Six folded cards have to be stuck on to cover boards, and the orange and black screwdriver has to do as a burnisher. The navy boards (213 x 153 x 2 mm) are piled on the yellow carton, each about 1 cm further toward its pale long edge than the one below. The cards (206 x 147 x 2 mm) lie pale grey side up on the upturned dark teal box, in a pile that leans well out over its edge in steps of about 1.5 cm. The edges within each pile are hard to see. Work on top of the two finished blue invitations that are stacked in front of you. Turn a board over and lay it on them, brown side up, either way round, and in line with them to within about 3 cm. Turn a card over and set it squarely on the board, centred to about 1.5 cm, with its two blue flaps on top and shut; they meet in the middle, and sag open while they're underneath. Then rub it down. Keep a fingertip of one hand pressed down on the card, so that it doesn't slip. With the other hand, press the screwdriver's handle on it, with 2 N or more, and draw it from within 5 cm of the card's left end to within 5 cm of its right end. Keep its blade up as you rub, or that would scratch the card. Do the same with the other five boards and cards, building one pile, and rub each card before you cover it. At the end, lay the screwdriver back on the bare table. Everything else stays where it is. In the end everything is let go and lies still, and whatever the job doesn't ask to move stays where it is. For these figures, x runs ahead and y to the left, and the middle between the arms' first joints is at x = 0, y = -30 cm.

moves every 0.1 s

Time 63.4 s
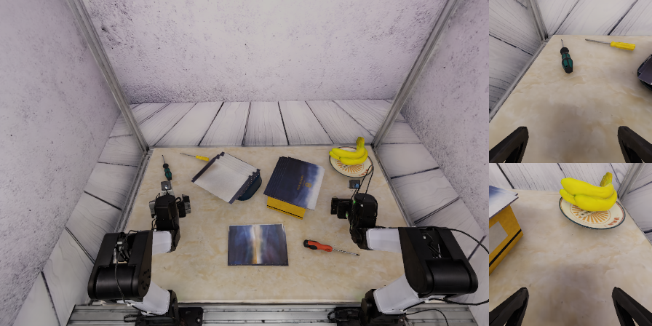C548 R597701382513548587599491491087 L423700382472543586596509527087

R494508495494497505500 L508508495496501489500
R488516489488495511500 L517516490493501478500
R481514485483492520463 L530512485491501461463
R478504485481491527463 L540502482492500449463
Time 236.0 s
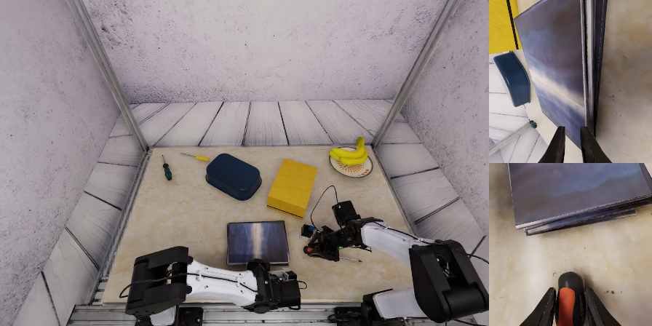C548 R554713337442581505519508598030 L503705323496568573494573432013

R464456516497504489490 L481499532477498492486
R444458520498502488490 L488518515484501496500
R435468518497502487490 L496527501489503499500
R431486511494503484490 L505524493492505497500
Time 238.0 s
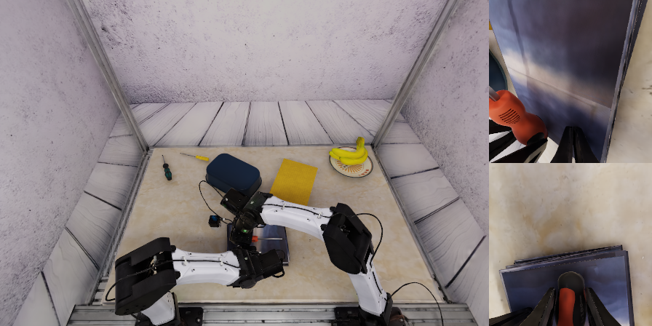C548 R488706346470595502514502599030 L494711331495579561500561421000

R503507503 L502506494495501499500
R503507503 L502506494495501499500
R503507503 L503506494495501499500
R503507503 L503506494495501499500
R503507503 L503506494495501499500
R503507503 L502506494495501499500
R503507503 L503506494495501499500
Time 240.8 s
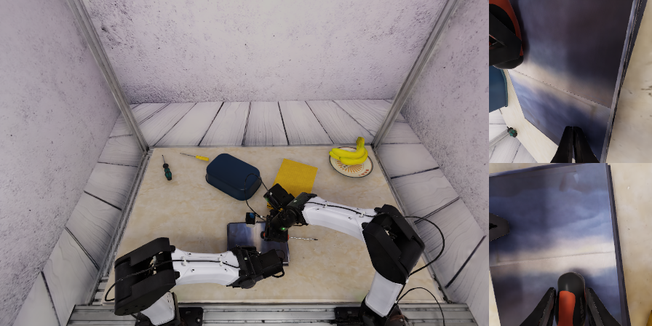C548 R517706349462593504512501599030 L494711331496579561501561421000

R551497486493501488490 L502506494495501500500
R547488483492502487490 L502506494495501500500
R531472487495499493490 L502506494495501500500
R514456495500497500490 L501506494495501500500
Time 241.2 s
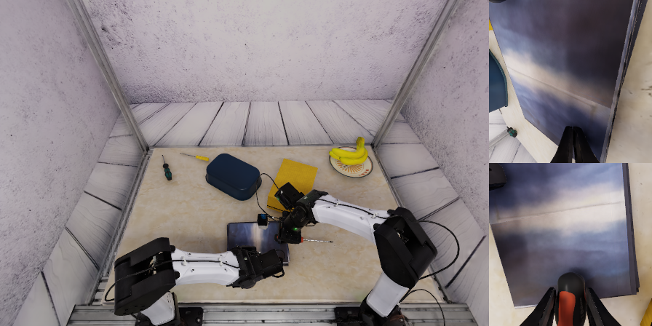C548 R528705345471596498514506599030 L494711331496579561501561421000

R511455501505494509490 L496504492494501503500
R513459504509493516490 L491502491493501506500
R532479493507494518490 L491488491493501506500
R545498483505495518490 L491475492493501506500
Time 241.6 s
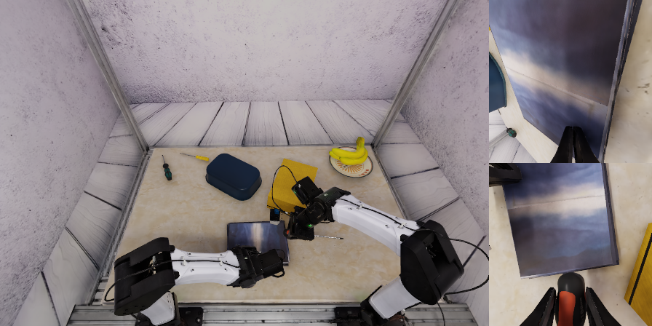C548 R537698345462592503513503599030 L494711330495581558500558419000

R548508482504498516490 L493461495494503506500
R544509487506501515490 L498448502498504504500
R526505496507501513490 L488442510501507503500
R513504501507500510490 L475443514501509503500
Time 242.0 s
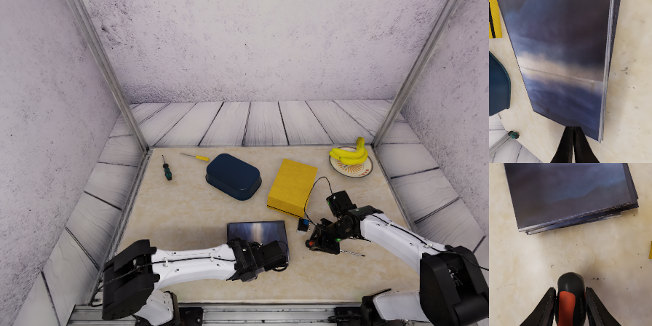C548 R555706339455589505521505598030 L495700328499585553496553415000

R499502505507498508490 L451447520503506504500
R494502506506497506490 L439450523504502503500
R493502506505497506490 L444458522505498502500
R494504506505498505490 L451468518505497502500
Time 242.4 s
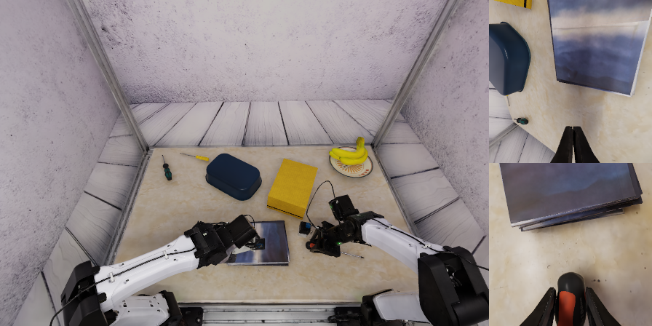C548 R555709339452588508519502598030 L479685335501584555501554416000

R495507503503498504490 L469481511504499504514
R496509502501499504490 L481488507503500505511
R496506502500499504490 L488491504503500505527
R496503501500499503490 L490492504503500504519
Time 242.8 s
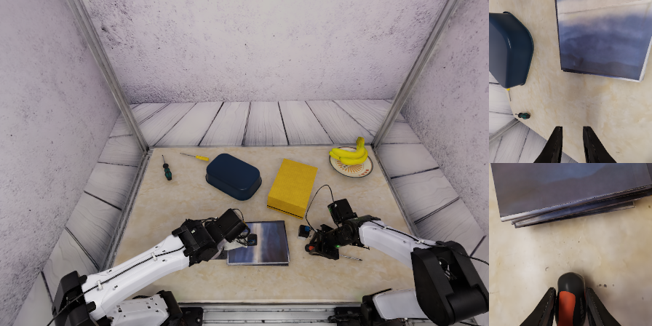C548 R555713339452588507519502598030 L475684336500584554501554416024

R496499501501499504490 L491492505504499503530
R496496501501499504490 L492491505504499503520
R496495501501498504490 L492491505504499503511
R496495501500499503490 L492491506504499503500
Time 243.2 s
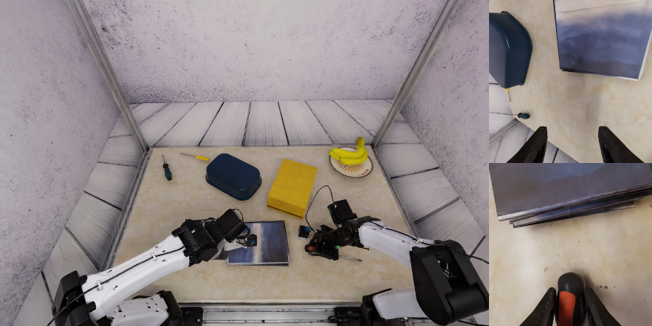C548 R555714339452587508519502598030 L474684336500584554500554416049

R496495501500499503490 L492491506504499503500
R496495501500499503490 L494491505504499502500
R497495501500499503490 L497492504504499501500
R497496501 L499493503
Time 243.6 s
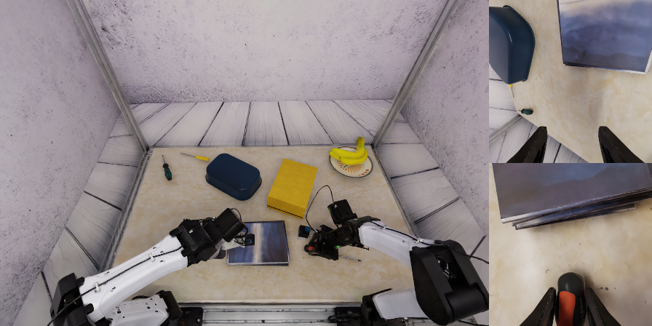C548 R555713339450587507519502598030 L472682337497583556499556417049

R498497501 L501495503
R499497501 L502497502
R499498502 L502499501
R499498502
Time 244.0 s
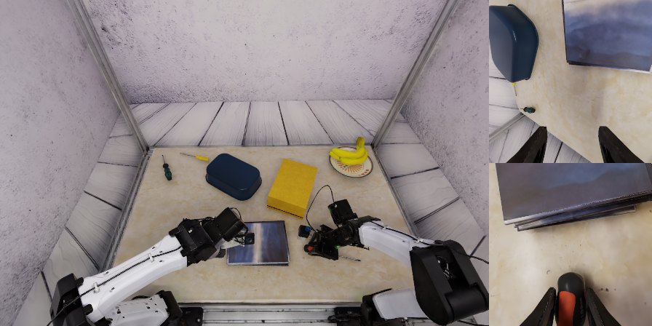C548 R554713339449586507518503598030 L472682337497582557500557418049

R500498502
hold
hold
hold
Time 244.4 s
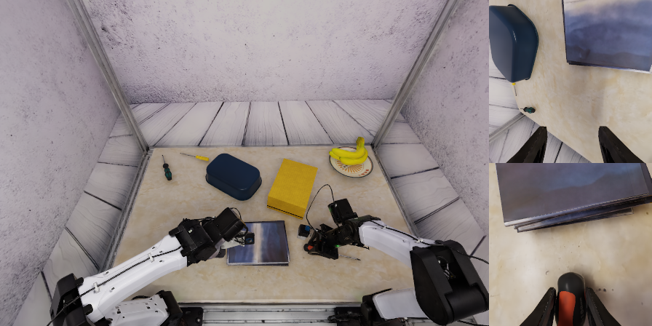C548 R554713339449586507518502598030 L472681337497582557500557418049

hold
R500501500500500500514
R500501501
R500502500500500500525
R501503498500499499513
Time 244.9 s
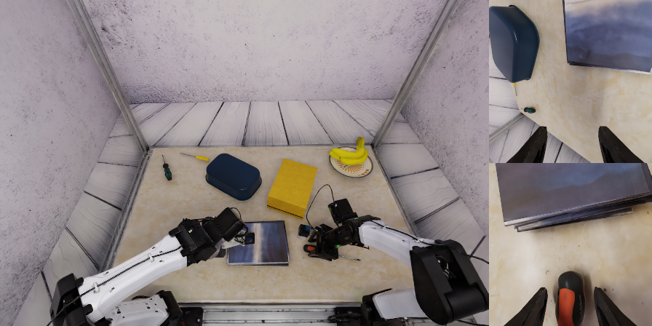C548 R554713339449586507518503598048 L472681337497582558500558418049

R504500489496498498507
R508498480492497498500
R513481479492498498500
R516465481493500499500
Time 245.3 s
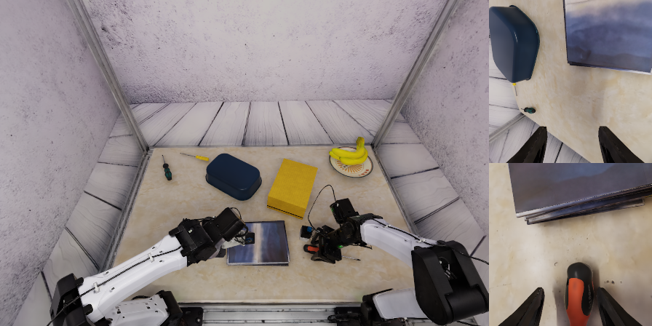C548 R557711336451587502517507598055 L473681337498582558500558418049

R511449493499501500500
R506444499502501501500
R502457500502500501500
R500470500502499501500
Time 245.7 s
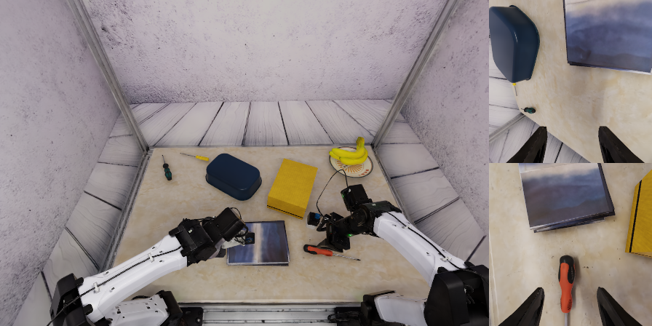C548 R558694340449586509518501598055 L473681337498582558500558418049

R500487495
R500495494
R501498494
R500498496
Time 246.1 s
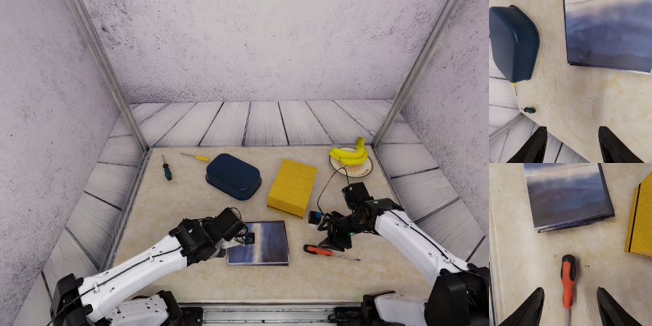C548 R559692339449586507518502598055 L473681337498582558500558418049

R500497497
R500497498
R500498498
hold
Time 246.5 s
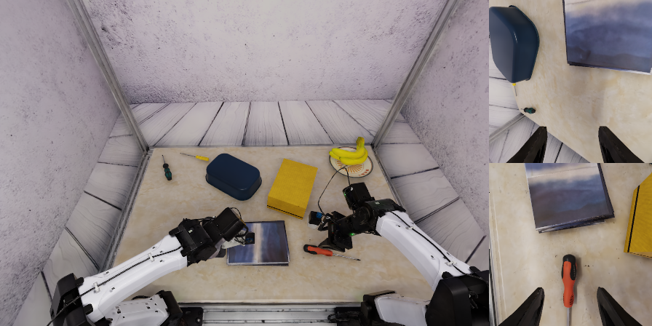C548 R559691339449586508518501598055 L473681337498582557500557418049

hold
hold
hold
hold
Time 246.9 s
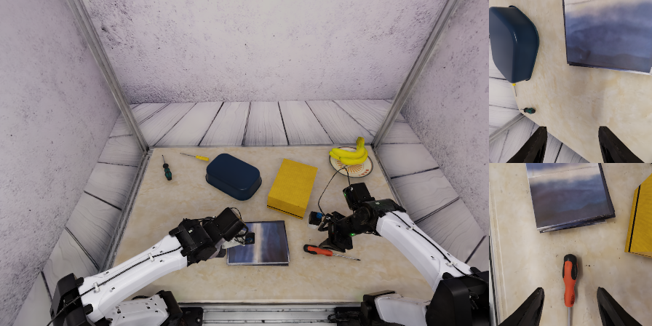C548 R559691338449586508517502598055 L473681337498582557500557418049

hold
hold
hold
hold
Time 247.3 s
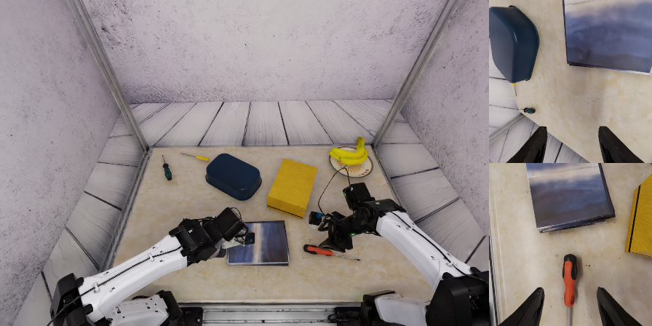C548 R559691338449586508517502598055 L473681337498582557500557418049

hold
hold
hold
hold
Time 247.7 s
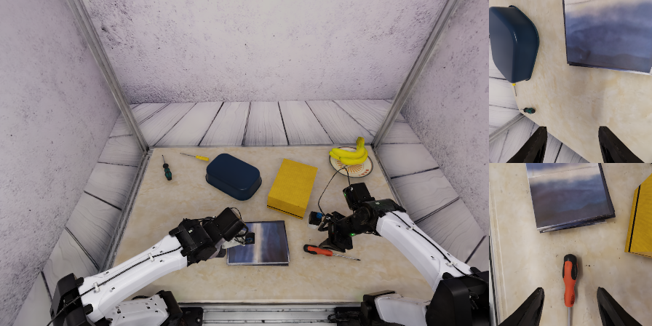C548 R559691338449586508517502598055 L473681337498582557500557418049

hold
hold
hold
hold
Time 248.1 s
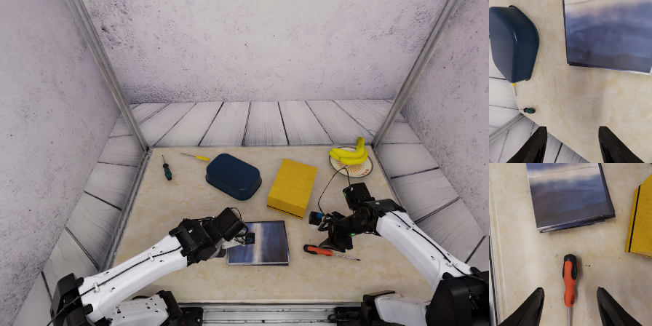C548 R559691338449586508517502598055 L473681337498582557500557418049

done
